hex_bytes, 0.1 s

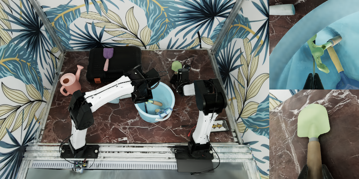R 262 916 616, 0 62 78, 90 35 -28, 22. L 32 780 381, 14 98 11, 98 -15 13, 5. Camera 940, -2 87 50, 100 2 0

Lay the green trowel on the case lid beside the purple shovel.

8567CC7A4800800800FFF80D8067F18038037F5D3E
